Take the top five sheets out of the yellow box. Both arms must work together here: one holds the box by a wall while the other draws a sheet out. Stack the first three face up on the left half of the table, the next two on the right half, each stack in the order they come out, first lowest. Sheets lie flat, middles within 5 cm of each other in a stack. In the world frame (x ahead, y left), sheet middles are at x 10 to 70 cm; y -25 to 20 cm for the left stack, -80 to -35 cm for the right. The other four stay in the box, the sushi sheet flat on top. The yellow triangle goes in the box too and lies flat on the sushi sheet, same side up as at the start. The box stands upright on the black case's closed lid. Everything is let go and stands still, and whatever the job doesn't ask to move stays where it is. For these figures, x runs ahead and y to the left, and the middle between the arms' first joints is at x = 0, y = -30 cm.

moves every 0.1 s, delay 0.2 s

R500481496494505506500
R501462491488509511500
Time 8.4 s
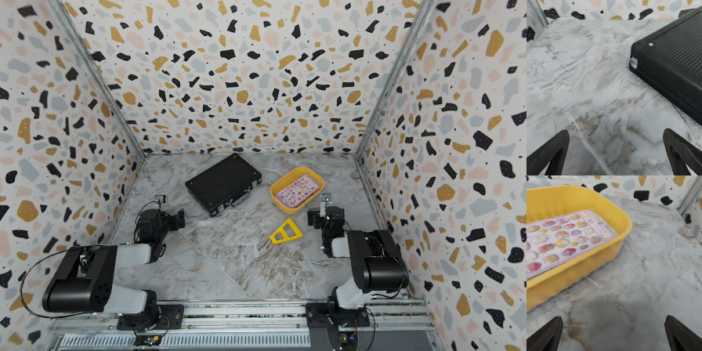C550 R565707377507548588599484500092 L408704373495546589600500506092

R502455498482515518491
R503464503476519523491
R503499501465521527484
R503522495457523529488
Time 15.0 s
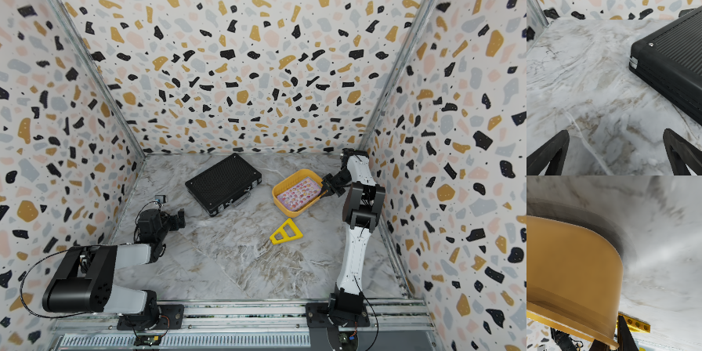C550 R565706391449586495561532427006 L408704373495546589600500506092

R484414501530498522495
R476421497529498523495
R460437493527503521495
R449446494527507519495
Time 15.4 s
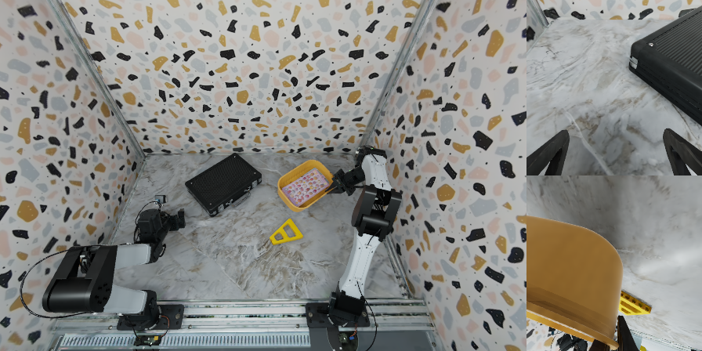C550 R568692388442581508557547432006 L408704373495546589600500506092

R438453497528511518495
R433453505530513517495
R433454511531514517495
R436454514531514517495
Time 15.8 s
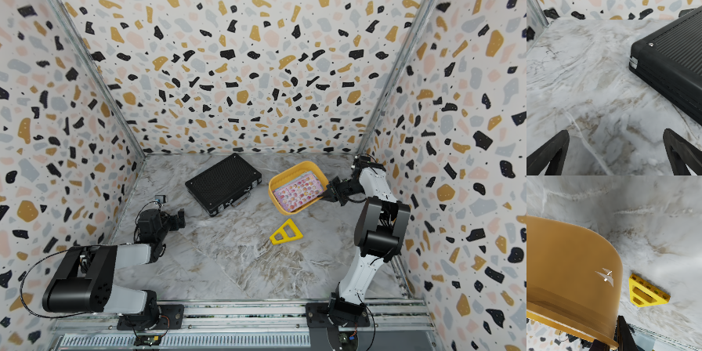C550 R557687378435574519547558434006 L408704373495546589600500506092

R438452517532515517495 L500480492
R439450518533515515495 L500459485
R441449519533516514495 L506441480
R442446521534517514495 L511437481
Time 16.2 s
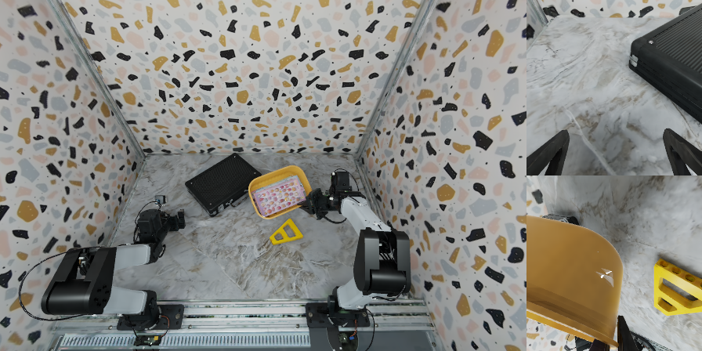C550 R534690369435565538532570436006 L408702371495547588600500505092

R448445524535520513495 L522454481492498485486
R453443526537524512495 L527470479484494471486
R459440529538527510495 L536477480479492459479
R463437530539530510495 L543477480479490454486
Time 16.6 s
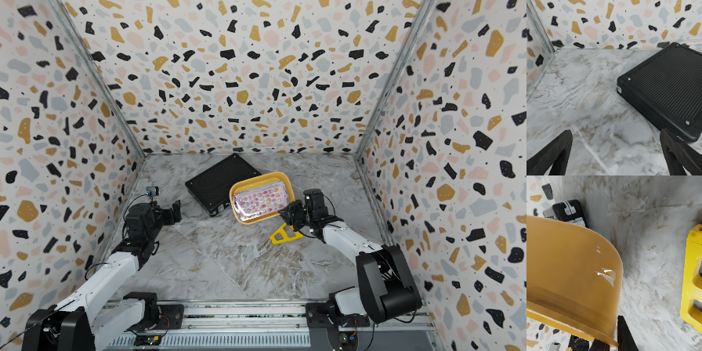C550 R518694364439560551526576441006 L412681368498539592600498503086

R466436532540532511495 L548475479480490451480
R467441531538534512495 L548474480481489450487
R470445528537535512495 L548471481481488450480
R470444526536536514495 L549468484481488449487
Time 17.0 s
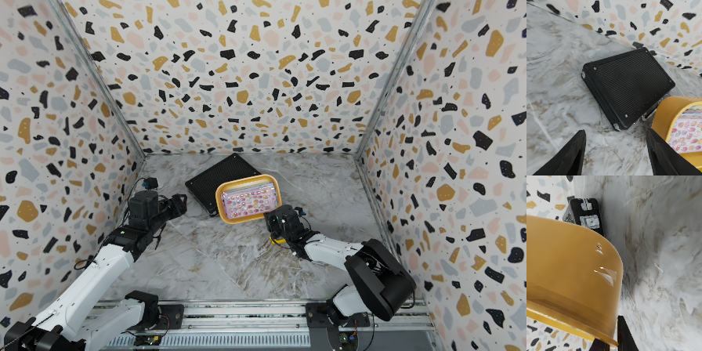C550 R502696363455551574522586454006 L428669363515551584588455512056

R468438525537536516495 L550468487482488449480
R467437524536537517495 L549468490482488449487
R470441520535537518495 L545475498485489458488
R472446515533537517495 L541479505489491467495
